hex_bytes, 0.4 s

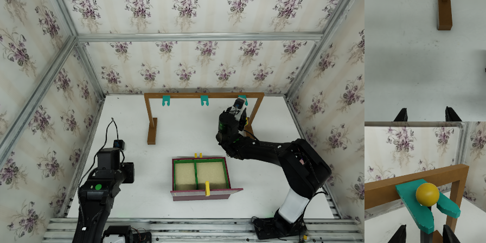R 252 658 579, 52 3 85, 85 1 -52, 38. L -221 712 327, -1 78 63, 100 0 1, 38. Camera 891, 0 79 61, 100 0 0

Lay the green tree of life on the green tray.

7FE7F68008027FD7F79A28008008008008008009B2
